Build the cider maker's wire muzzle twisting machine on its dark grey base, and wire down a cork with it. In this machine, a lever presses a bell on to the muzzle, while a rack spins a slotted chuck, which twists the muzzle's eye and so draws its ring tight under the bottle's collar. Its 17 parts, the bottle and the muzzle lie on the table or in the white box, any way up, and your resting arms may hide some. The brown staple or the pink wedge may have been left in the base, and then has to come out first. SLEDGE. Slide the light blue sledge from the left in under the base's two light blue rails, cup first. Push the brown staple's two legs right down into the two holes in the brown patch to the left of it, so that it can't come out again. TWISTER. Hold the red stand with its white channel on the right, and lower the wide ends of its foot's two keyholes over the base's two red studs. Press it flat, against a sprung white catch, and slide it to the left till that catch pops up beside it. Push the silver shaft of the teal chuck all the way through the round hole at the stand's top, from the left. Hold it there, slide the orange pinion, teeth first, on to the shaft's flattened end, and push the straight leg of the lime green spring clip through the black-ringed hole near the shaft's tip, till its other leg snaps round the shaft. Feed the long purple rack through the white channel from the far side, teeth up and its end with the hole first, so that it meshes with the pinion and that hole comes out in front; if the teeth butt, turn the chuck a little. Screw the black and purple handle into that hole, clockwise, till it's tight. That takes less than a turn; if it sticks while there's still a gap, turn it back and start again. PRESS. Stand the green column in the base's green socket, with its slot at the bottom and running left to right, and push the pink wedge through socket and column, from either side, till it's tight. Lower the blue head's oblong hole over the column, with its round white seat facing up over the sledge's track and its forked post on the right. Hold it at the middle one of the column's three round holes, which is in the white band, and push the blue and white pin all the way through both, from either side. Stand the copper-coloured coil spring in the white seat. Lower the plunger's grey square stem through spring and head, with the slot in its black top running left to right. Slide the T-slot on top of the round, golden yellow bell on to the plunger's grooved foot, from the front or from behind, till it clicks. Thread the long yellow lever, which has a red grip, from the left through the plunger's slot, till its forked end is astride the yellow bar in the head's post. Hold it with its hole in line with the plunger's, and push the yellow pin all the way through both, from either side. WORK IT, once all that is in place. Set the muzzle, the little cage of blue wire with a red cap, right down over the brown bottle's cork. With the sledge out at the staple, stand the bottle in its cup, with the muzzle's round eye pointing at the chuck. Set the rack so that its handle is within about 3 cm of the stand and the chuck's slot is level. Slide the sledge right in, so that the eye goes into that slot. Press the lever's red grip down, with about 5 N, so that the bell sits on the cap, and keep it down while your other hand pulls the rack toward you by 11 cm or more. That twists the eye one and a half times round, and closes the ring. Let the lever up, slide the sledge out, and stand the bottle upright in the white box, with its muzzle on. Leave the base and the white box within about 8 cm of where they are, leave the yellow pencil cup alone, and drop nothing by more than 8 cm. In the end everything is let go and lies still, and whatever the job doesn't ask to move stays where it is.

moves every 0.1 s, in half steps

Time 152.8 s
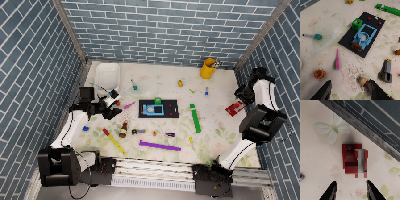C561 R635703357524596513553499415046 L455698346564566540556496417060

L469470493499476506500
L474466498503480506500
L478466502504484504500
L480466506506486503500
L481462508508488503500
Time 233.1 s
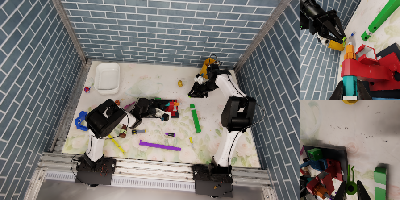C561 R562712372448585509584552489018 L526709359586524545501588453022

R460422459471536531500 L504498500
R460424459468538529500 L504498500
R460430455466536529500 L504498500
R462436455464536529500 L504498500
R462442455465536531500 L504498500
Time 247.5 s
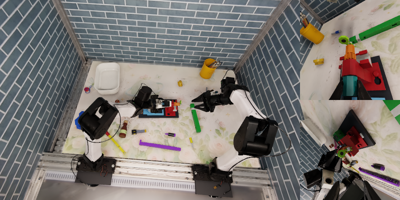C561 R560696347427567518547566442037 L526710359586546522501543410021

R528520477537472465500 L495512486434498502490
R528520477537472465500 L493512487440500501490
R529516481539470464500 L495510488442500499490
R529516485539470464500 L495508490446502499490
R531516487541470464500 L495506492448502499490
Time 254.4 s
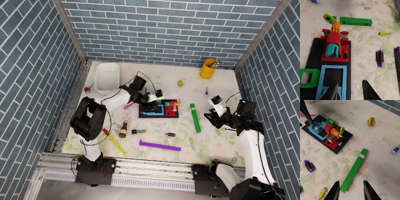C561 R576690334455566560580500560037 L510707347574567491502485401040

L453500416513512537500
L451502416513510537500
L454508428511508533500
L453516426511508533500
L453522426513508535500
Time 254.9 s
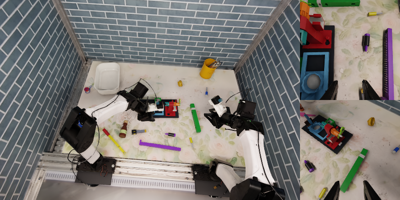C561 R576690334455566560580500560037 L504708333559581492498491400040

L458524429511508533500
L460526429513508531500
L458532433513508531500
L456536434511506529500
L460536437508506527500
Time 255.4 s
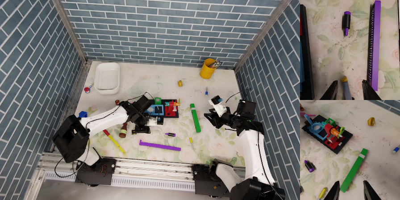C561 R576690334455566560580500560037 L498714318542591492490496401040

L463532447508504523500
L468528453508502521500
L471520462508500517500
L475514470507500513500
L478512476505500512500
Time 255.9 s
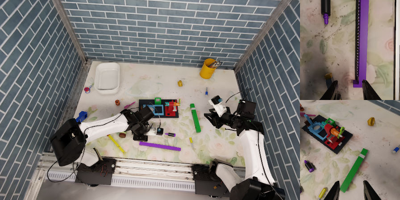C561 R576690334455566560580500560037 L494719310531595494487498401040

L480512478503500510500
L482510479503500508500
L482510479503500508500
L482508479503500508500
L484506481503502506500
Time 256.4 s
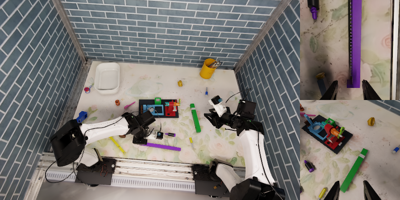C561 R576690334455566560580500560037 L493721307527596495485499401040

L484504483503500506500
L485502489
L485500491
L485500493
L487500493
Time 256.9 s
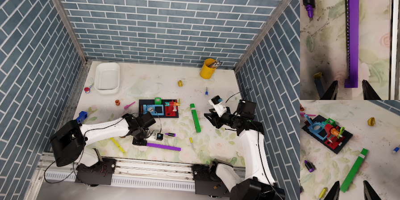C561 R576690334455566560580500560037 L492721306525597495485499401040

L487500493
L490500495
L490498495
L494500497
L496500498
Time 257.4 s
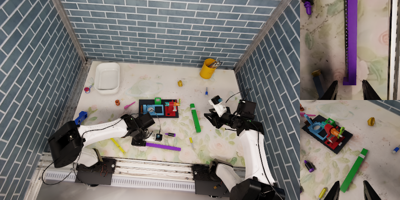C561 R576690334455566560580500560037 L491721305525597496486499401040

hold
hold
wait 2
L512516503502500496500
L521528506503500494500
L527532508505500492500
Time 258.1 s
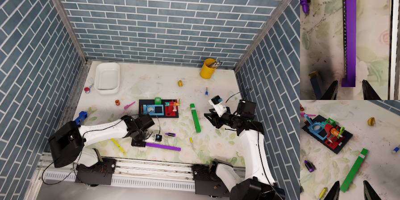C561 R576690334455566560580500560037 L491723305525597496485500401040

L527534508503500494500
L525530508503500494500
L521528506
L517522507
L514518505
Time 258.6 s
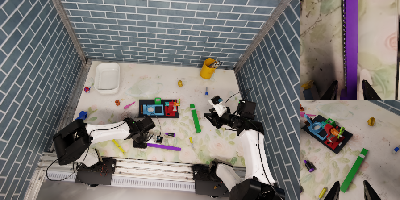C561 R576690334455566560580500560037 L493728305526596497485501401040

L512518503500500498500
L510522501
L508524499498500502500
L506522499
L508514501
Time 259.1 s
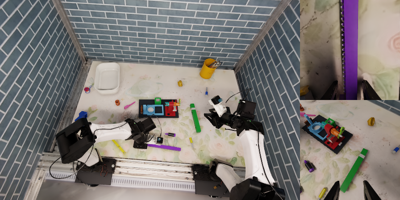C561 R576690334455566560580500560037 L493731304525597496485500401040

L508510503
L508508503500500498487
L506508501500500500487
L506508501500500500493
L506508501
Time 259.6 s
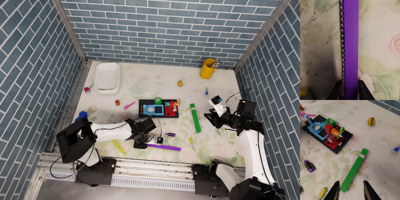C561 R576690334455566560580500560037 L493732304525597496485499401028

L506506503
L506502503
L504500502502500498485
L502498502502500498485
L502498500500500500491
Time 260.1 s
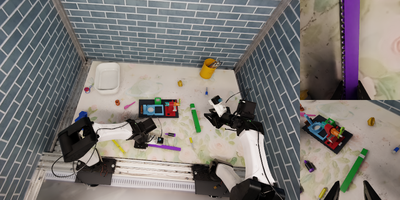C561 R576690334455566560580500560037 L494732305525597496485500401020

L500498500500500500493
L500498500500500500493
L500498500500500500493
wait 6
R484492497484504501500 L496476500
R465484493466510503500 L490454501500502504490
R442464497452512502500 L505436516509506493490
R426448502446516501500 L527422534518512480504
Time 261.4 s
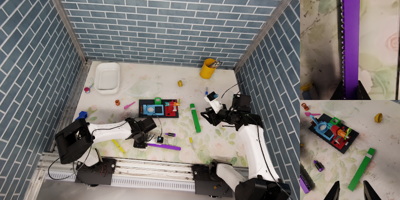C561 R568686335454573550580509560037 L494727305525597497484501401020

R428452502448518499500 L534434543524514472500
R434462500448520497500 L536448545526516472490
R442472497449520492500 L534458549527516470490
R438480501455518490500 L541458553531516465504
R432488506459516488500 L541454555533518461500
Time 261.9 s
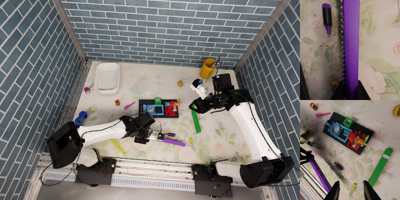C561 R552677337457585530582523553037 L499720312540592507478517404020

R448496501467514487500 L536460547529516465490
R448506505471512484505 L541454551531518463490
R444512507472510480505 L545450550533520459504
R450510506479508484500 L540454543527518464500
R445518509478506482500 L544446546531520459490
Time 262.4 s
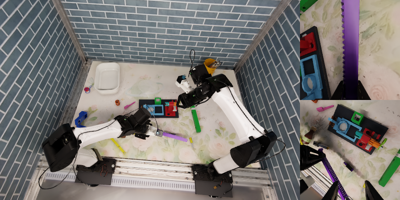C561 R538678339464592515584525548041 L503715320554582518475536410020

R446522507476508480500 L549438550536524455490
R439520513478506480500 L549432558540526448504
R439524511480504482500 L552426562543526446500
R468518501485504485500 L556420561547528444500
R492508497491506489500 L555418559547528446490
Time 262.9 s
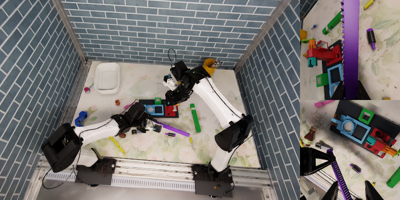C561 R526682342472596504586524544041 L508708330573564526477558422020

R505500494495506492500 L551426554546528448490
R506496495499504494500 L547428552546528450504
R504498500501502494500 L542428549544526452500
R502496500 L538428547544524454500
L534432543540522456490
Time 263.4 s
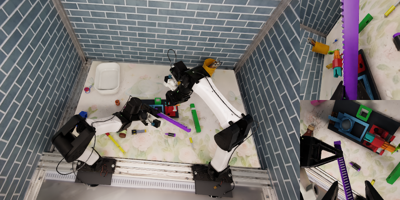C561 R527682342474597503588522542041 L515702340587541527484575436020

L530436540539522460490
L523442530533518467504
R500504498 L522440526531516469500
R498504500 L520438524530514471490
R498504500 L518442527528512473490
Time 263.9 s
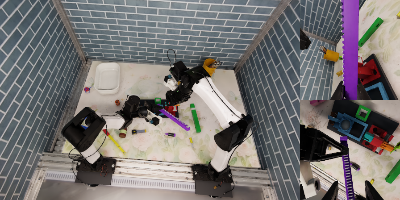C561 R527681342475597504588521542041 L518699345593527524490583446020

R498504500 L514448525524510478504
L512452523522508480500
L512456523520508480500
L512460525521508482490
L508464521517506484490
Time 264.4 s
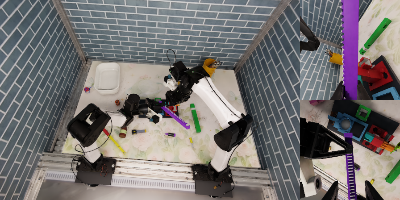C561 R527682341475597504588521542041 L520697348595520523494587451020

L505464516515506487504
L503466510515506487500
L503468510513504489490
L503472510511504491490
L501474510511502491504
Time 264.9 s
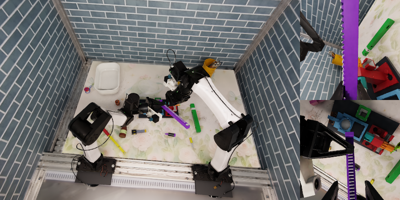C561 R527682341475597504588521542041 L520695349596516522496588453020

L501478508509502493500
L500486504506502495500
L502492502504502498490
hold
L500502500500500500504
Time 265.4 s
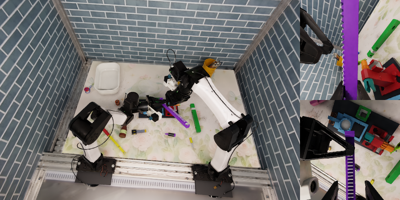C561 R527682342475597504588521542041 L520692350597512521498590457020

L498504500
L498504500
L498504500498498502490
L500504500
L500504500498498502504
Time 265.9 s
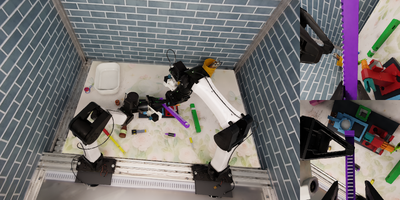C561 R527682342475597504588521542041 L520692350597512521498590457020

L500504500
L500504500498498500490
L500504500
R492514505502500504500 L500504500498498500504
R485528509505502506500
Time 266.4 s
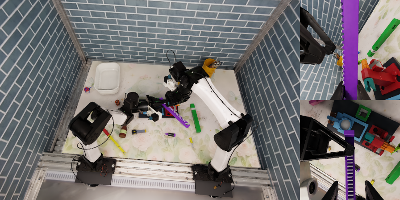C561 R527684342476597503588521542041 L520692350597512522499590457020

R485526509506502505500 L500504498
R483514508508502505500 L498504498498500500490
R485502509511502507500 L498504498
R490500505508502505500 L498504498498500500504
R496494504508502505500 L500504496
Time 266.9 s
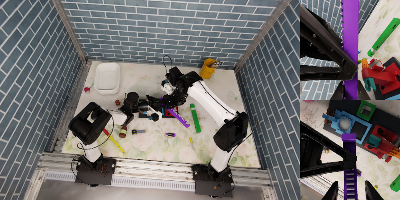C561 R525692342476597502588521542041 L520692350597512522499590457020

R498490502508502503500 L500504496
R498488498506500503500 L500502498500502500490
R498490496506500503500
R500492496504500502500 L500498500500500500504
R502488496
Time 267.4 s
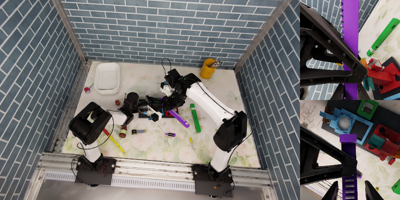C561 R524695341476597501588521542041 L520693350597512522499590456020

R502482498506502503500
R502480500506502503500 L500498500500500500490
R502478500506502503492
R500474500506500503492 L500498500500502500504
R502474500506500503495
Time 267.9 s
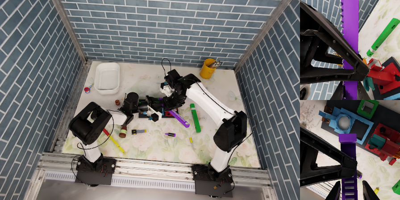C561 R524695341476597501588521542034 L520693350597512522499590456020

R502476500506500503500
R500480500506500503500 L502500498500502500490
R500488502
R500498502500500500486 L502498500500502500504
R500504502500500498486
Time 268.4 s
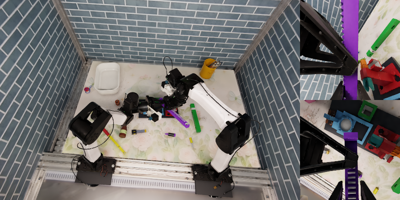C561 R524692341474597504588521542024 L520693350597512522498590456020

R500504502500500498493
R500504502 L500498502500500500490
R500504502
R500504502 L500498502502498500504
R500504502500500500488 L500498502
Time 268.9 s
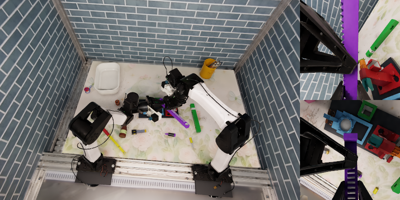C561 R525692341475597504588521542019 L520693350597513521498590456020

R500504502500500500488 L500498502502498500490
R498504502498500500492 L500496502
R498504502498500500492 L500498502502500500504
R498502502500500500492 L500498502
L500498502502498500490
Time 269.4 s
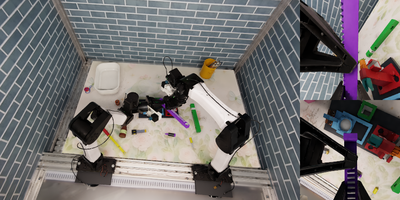C561 R525692341475597505588521542018 L520693350597513521498590456020

R498504502
R498504502 L500498502502498500504
hold
L500498502502500500490
hold
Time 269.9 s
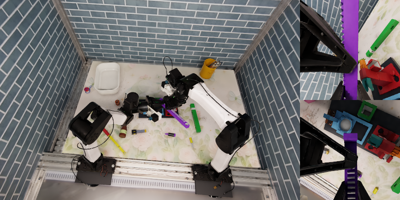C561 R525692341475597505588521543018 L520693350597513521498590456020

L500498502502500500504
hold
L500498500500500500490
L500500500
L500500500500500500514
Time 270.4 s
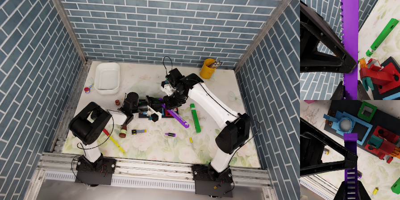C561 R524692341475597505588521543018 L520693350597513522498590456021

hold
hold
R504494496 L500502498498500500491
R503492494 L500504498498500500490
R503492494 L500502498498500500494
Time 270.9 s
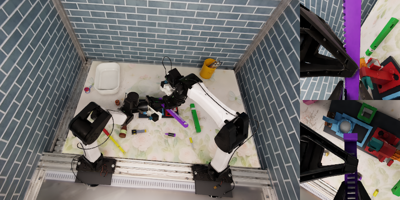C561 R524693342475597505588521542018 L520694350597514522497590455024

R505492492
R505492492 L500496498
R505492492
R525486514500514500490 L498496500500500498510
R543478536502526502490 L498498500500500498510
R548476548504532502490 L498502498498500500506
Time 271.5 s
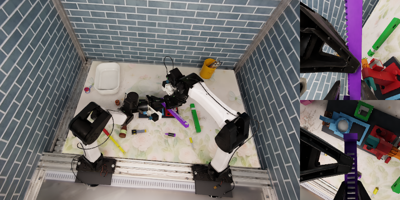C561 R525693342475597504589521540018 L520692350597512522499590457033

R558470565508538503490 L500506496
R558468571512538503490 L499510494
R554470570512536503490 L497510494496502502500
R557472575512538503490 L489510493496502504500
R559474577512538503490 L479510490496504504500
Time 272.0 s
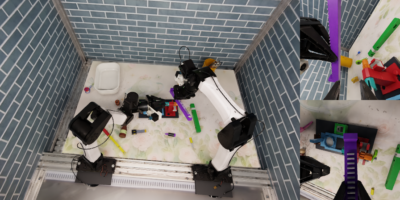C561 R538686354475595517596522517018 L520692350597512522499590457033

R559480579510538503490 L476510482496506504500
R559492583510538501490 L462504483494504503500
R558500585508538499490 L454502484494502503500
R558502589510536499490 L448502484492502503500
R542502573510526499490 L465502487494502503500
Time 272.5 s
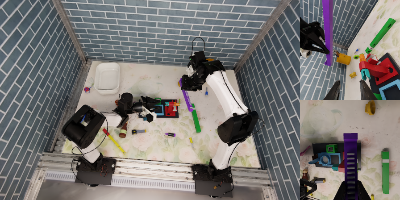C561 R548682366479594526597523496018 L512692349596513523499589455033

R543506575512526499490 L463508489484496503500
R545508582516526499490 L459512490476490502500
R549510596518528498490 L449514490470486503500
R553518606520528496490 L449512494468482503500
R552522610522526494490 L450514498464478503500
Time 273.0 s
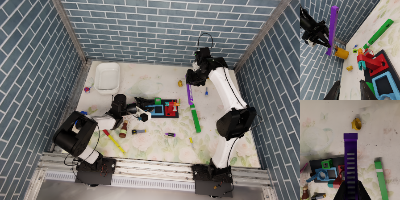C561 R556684377484593534596523483018 L504691347595515529503584445033

R550524608522524494490 L452520498462478505500
R548530608521522492490 L450522498460476505500
R546536608523520492490 L449526496460476505500
R546540608523518490490 L449526494458476506500
R531548606523514488490 L445528495456474506500
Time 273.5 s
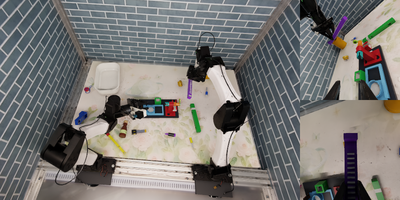C561 R562692391492591541595520475018 L495691347590522538511572432033

R517552609523510486490 L441528493454472506500
R510542593521506488490 L449530492458476506500
R491542585519498486490 L449530490458476506500
R477544576517492483490 L447532491456476506500
R472536567517490484490 L451530492460480505500
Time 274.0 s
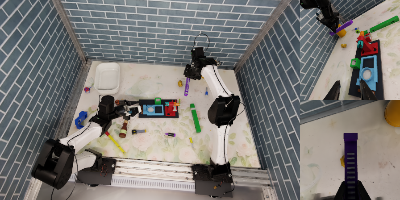C561 R562701403498589546596515474018 L485691346583531546523558421033

R453542556515484483490 L453524490462480503500
R444546545510480481490 L457522490462480503500
R442544545510478481490 L457514492466480503500
R434546546510476481490 L453508492466478503500
R431548542510476481490 L449502494464476503500
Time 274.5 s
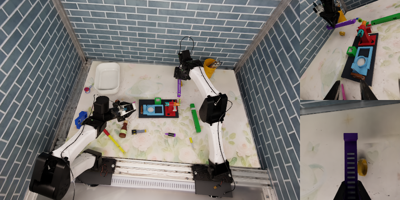C561 R548709408499588547599508488018 L476693345576541550533542415033

R447542537509480483490 L455502496468480503500
R452538530509482485490 L453500492466478501500
R454534526511484487490 L447504489460476501500
R471524515511490489490 L437500489458472502500
R483518508511494491490 L435494492458470502500
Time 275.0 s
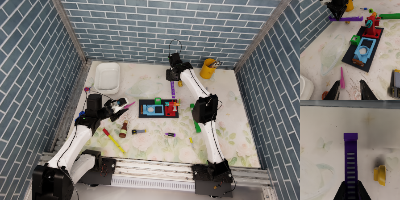C561 R538716409499588548600502499018 L465692345567551554548525416033

R498514498509498493490 L437496489458470500500
R506486497512500497490 L443498487460474499500
R505452512520500500490 L459502486468482501500
R502442518520500500490 L467502489472486500500
R502454518516500501490 L471504490474488500500
